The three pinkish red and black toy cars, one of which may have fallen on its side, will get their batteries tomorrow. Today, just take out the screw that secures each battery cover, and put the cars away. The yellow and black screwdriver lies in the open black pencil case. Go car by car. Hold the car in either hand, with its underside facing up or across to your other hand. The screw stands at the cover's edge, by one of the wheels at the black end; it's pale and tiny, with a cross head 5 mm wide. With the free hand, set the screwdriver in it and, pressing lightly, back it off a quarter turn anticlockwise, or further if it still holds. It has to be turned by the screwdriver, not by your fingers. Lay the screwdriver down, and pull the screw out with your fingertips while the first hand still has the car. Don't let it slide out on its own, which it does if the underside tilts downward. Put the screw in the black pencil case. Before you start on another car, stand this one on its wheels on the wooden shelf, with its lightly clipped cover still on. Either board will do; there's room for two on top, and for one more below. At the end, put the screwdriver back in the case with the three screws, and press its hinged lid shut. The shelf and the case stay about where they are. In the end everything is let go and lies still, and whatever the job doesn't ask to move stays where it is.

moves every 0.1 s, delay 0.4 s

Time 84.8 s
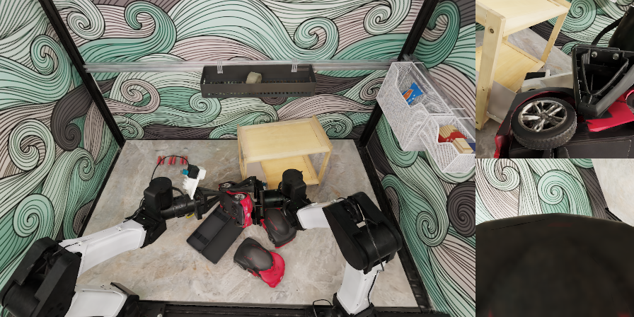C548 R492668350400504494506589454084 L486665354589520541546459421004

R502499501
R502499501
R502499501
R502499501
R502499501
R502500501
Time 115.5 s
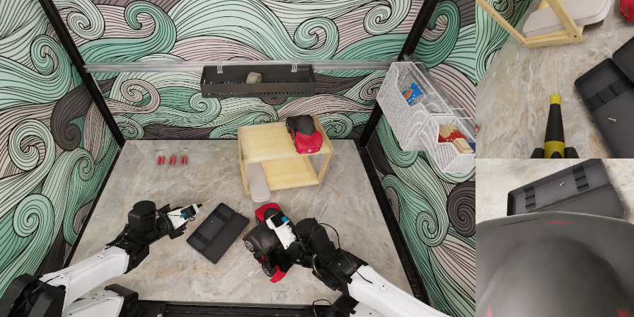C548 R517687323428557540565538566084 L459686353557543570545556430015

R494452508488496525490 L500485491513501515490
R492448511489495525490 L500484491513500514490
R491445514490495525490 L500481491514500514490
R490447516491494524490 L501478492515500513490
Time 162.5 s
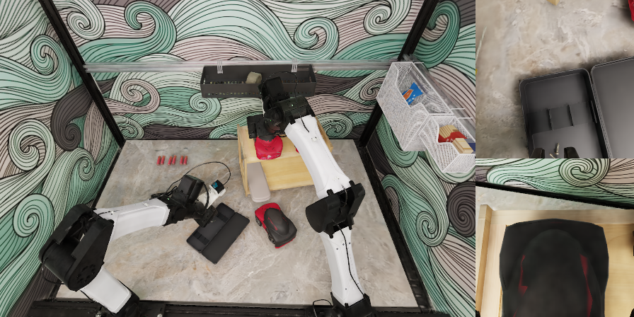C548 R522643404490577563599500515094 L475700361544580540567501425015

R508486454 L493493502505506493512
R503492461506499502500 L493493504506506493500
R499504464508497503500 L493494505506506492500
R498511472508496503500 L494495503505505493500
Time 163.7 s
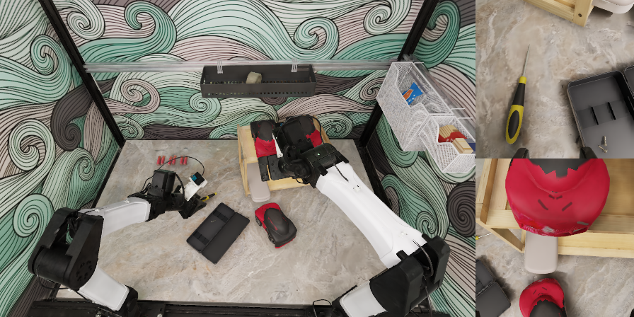C548 R528649368486575564598500522094 L464697368557569544562499421035

R495524491515490506500 L495507502504506493500
R496523490515490506500 L496506503504506493500
R497524490515490506500 L497506502504505493500
R497523489515490506500 L496507501504505493500
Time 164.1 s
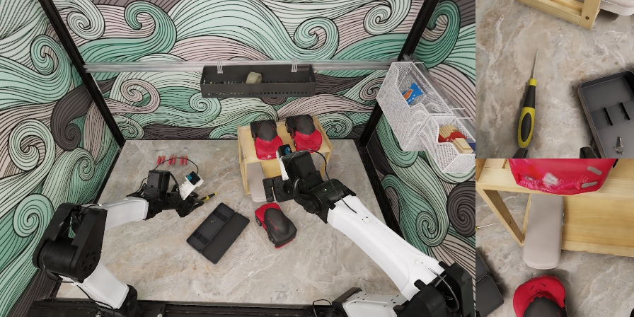C548 R530661362479568570596501528094 L461699371562565545560499420035

R497523489514490506500 L496507501504505494500
R497519490514491506500 L496507500504505494500
R498515492513492505500 L498506500503505494500
R497510494512493505500 L499505499503504495500
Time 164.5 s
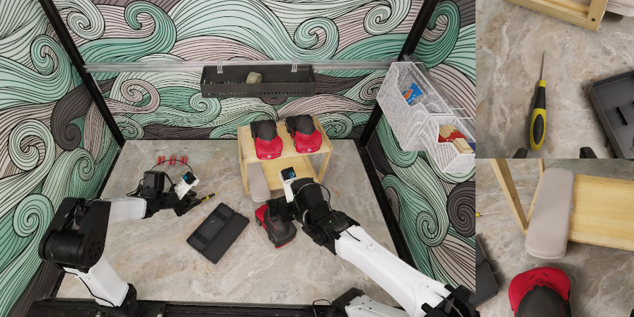C548 R532675354470559575593501536094 L459701374567559545557499418035

R496501499510494504500 L500503497502504496500
R496500500509495503500 L499502497502503496500
R497501499508495503500 L498503497501503496500
R499506497507496502500 L498505497501503496500
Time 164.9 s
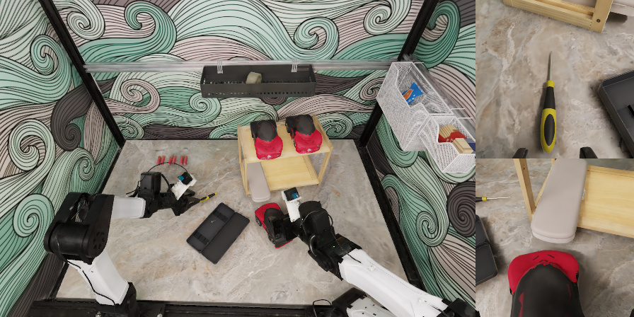C548 R533685349463552577591501542094 L457703376570555545555499416035

R499507496505496502500 L499505497500503496500
R499504497505496502500 L499504497501503496500
R499503498505496502500 L499503498501503497500
R499505497505496501500 L499502498501502497500
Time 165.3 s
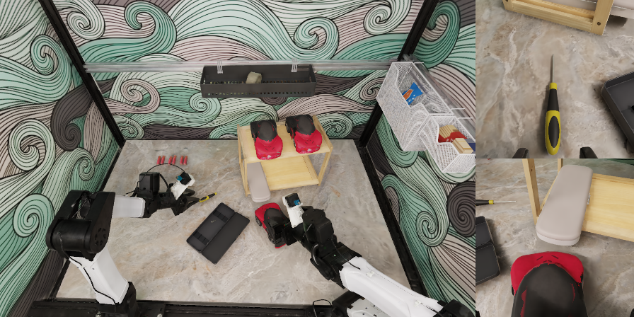C548 R532686348460547579589501545094 L456703377571553546554500416035

R499505496504496501500 L499502498501502497500
R499504497503497501500 L499501498501502497500
R499502499502498500500 L500501498501502497500
L500501497
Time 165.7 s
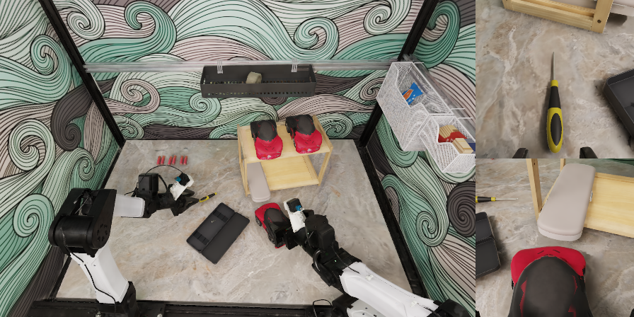C548 R533689347458544580589501546094 L456704377573552545553499415035

L501500497
R499502500 L500500496
R499502499 L500501496
R499503499 L500502496
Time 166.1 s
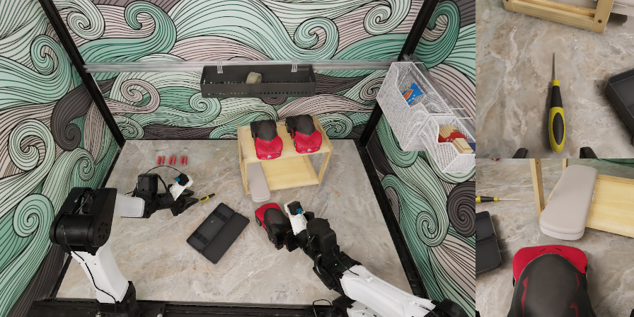C548 R533689346457542580588501547094 L456704377574550545552500415035

R499503499 L500503496
R499503499 L500503496
L500503497
L500502498
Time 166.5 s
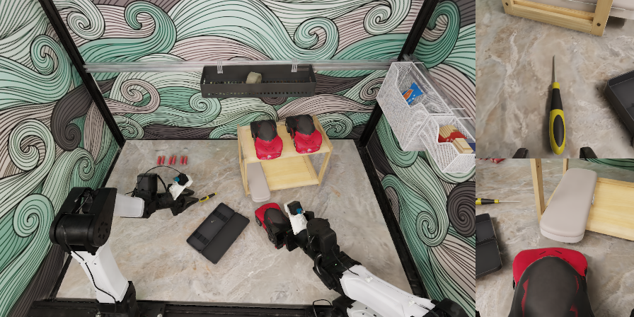C548 R533689347457541580588500548094 L455704378575549545552500414035

hold
hold
hold
hold
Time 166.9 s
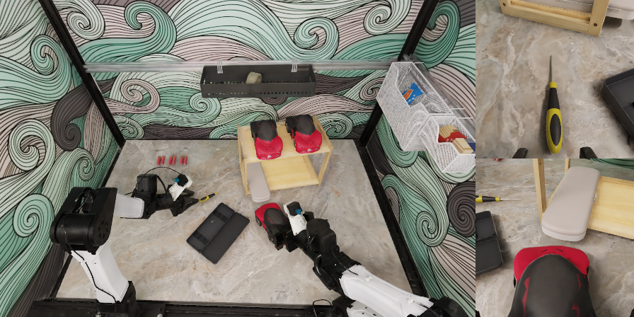C548 R533690346456541580587500548094 L456704377575548544551499414035

R498504502500499500500 L512504508500499500500
R495508504 L524508516499498500500
R494510505 L528509521499497501500
R494511507 L525516522501496501500
R495510509504500502500 L514520523503495500500
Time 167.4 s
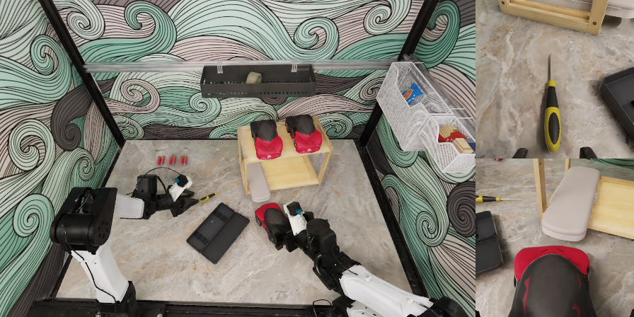C548 R532690346456541580587500549094 L456705377575548544551499414035

R495506508504500502500 L505518519503495500500
R496504507505500503500 L502507515503495500500
R500500500500500500500 L500500500500500500500
R500500500500500500500 L500500500
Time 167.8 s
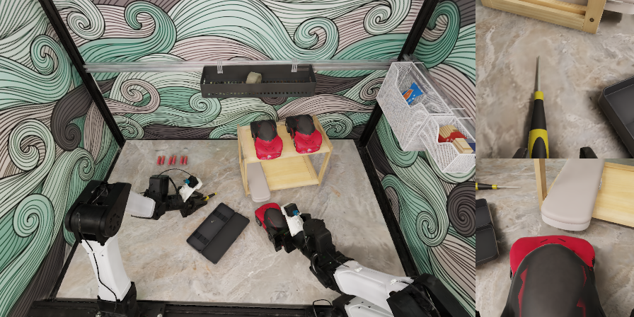C548 R532698348457546578587500549094 L464712379576550541550497413035

hold
hold
R500502499
hold
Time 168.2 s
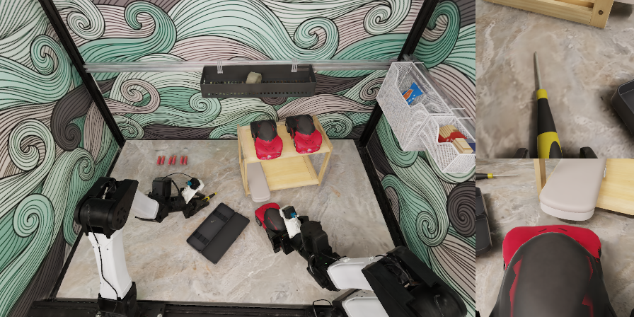C548 R531700348456545578587500549094 L464714380576549543550498413035

hold
hold
hold
hold
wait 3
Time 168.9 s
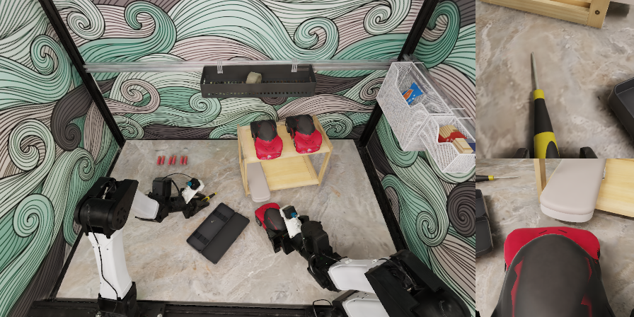C548 R532700348457546578587500549094 L464714379577548542549498413035

hold
hold
R498498503503500502500 L500499501500498500500
R496497504506499503500 L500499503
